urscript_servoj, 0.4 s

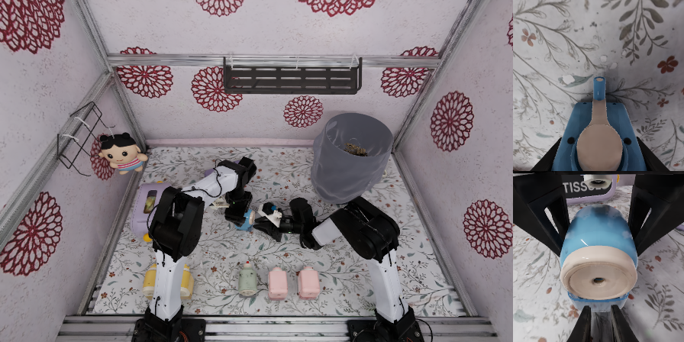R joints 34 127 52 48 -38 -16, 341 56 23, 23 91 -35, 97 -25 -1, 20. L joints -26 121 94 -63 5 -102, 355 115 51, -2 -9 -100, 97 -25 0, 57. Camera -131 59 879, 65 0 -76, 0 -100 0
servoj([0.5973, 2.2099, 0.9112, 0.8362, -0.6698, -0.2740]) # right
rq_move(199) # right
servoj([-0.4579, 2.1111, 1.6431, -1.0996, 0.0928, -1.7816]) # left
rq_move(93) # left

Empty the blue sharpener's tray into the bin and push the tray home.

servoj([0.6120, 2.2280, 0.9422, 0.8193, -0.6570, -0.2660]) # right
rq_move(200) # right
servoj([-0.4576, 2.1288, 1.6290, -1.0764, 0.0934, -1.7759]) # left
rq_move(123) # left
